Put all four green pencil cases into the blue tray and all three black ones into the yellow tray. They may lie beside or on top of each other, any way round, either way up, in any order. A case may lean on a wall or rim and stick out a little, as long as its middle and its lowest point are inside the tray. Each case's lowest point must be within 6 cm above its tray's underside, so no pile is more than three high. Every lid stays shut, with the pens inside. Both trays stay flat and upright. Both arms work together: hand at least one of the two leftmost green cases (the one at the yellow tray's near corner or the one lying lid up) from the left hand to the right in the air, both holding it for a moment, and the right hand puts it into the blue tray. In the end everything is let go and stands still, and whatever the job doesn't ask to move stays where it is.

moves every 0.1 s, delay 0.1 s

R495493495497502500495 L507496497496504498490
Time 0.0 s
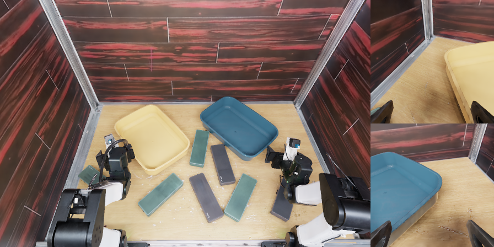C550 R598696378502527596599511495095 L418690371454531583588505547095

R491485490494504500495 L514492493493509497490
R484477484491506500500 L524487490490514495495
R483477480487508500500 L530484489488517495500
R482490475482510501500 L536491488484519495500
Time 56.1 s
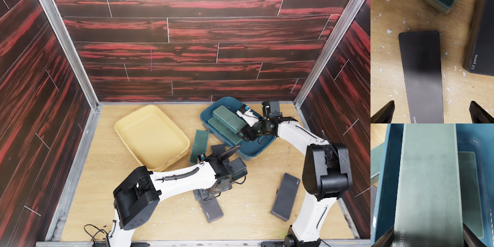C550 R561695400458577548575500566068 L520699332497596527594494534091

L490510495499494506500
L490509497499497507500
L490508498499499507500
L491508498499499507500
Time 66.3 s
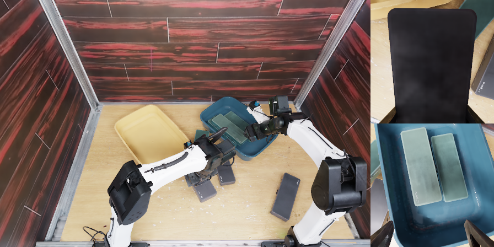C550 R570683390475585547589501545089 L506690342486596524589501546069

R540509455485527495500 L468477524
R540509455485527495500 L469479524501499497490
R539510455485527496500 L469481525501499497490
R538510455485526497500 L470483525501499497490
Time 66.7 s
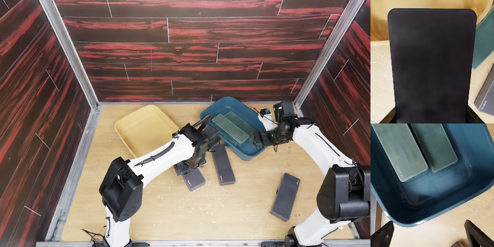C550 R579686380488591540597501525089 L497688349485596523587502549069

R536512455485526498500 L471484525502500497490
R535513454485526499500 L472484526503500496490
R534514454485526499500 L473485528503500496490
R533514454485526500500 L474486529503500495490
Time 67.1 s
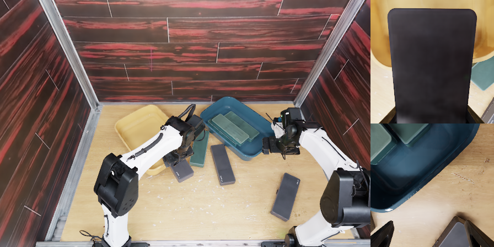C550 R591691369499596528600502497089 L484687358482596520585505553069

R532515454485525501500 L475488530504500495490
R531515454485525502500 L477489532504500495490
R529515454486524503500 L478491533504500495490
R528514455486524503500 L478493535504500496490
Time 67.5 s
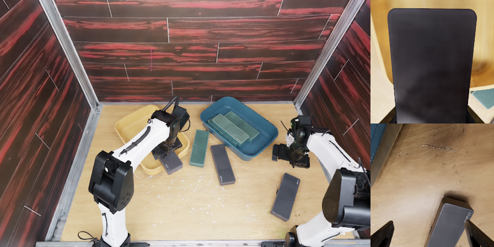C550 R601697359502599514596502471089 L473687366482596520583504556069

R522512460488520503500 L477496535503499496490
R516508466489516503500 L477497535503499497490
R507504475492510503500 L476497535503499497490
R502502480494505502500 L476496535504500497490
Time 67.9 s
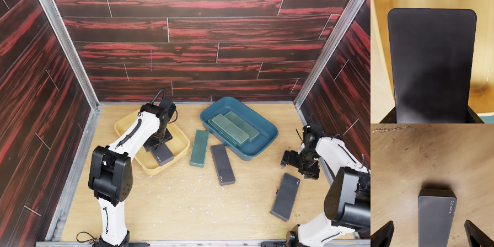C550 R609701351502600506588501452089 L463688375482596519581504559069

R498501483495502502500 L476497535504500497490
R497501484495501501500 L476498535504499497490
R498500485495501501500 L476500536504499497490
R498500486495501501500 L478501534504499497490
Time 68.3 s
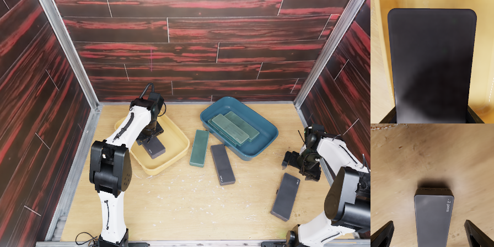C550 R609702350501600505587501450089 L454690382481596518579504561069

R499499487496501501500 L485499526504500497490
R500498491 L488497523504501497490
R500498495 L491496521504501497490
R500498499 L491495522505500497490
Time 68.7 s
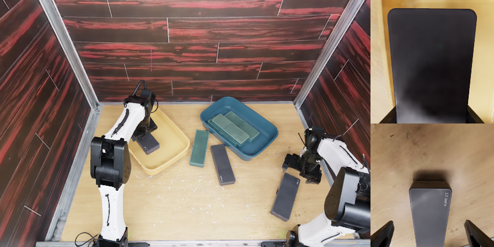C550 R609702347500600500586500449089 L446693389481597518578504563069

L491497520504500497490
L493496517504500497490
L495495516504500497490
L496494515504500497490
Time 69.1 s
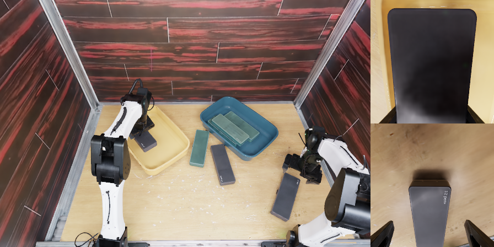C550 R609702346500600500586500449089 L443694393481597518577503563069

L496494515504500498490
L495495514504500498490
L495496512504500498490
L497495510504500498490
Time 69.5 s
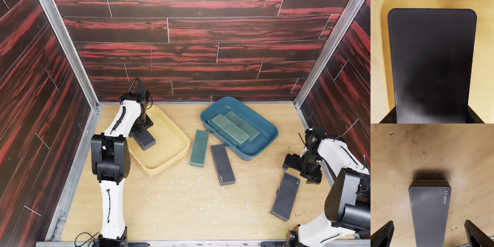C550 R609702346500600500586500449089 L441695395481597518577503564069

L499493510504500498490
L501493510504500498490
L501493510504500498490
L501493509504500498490
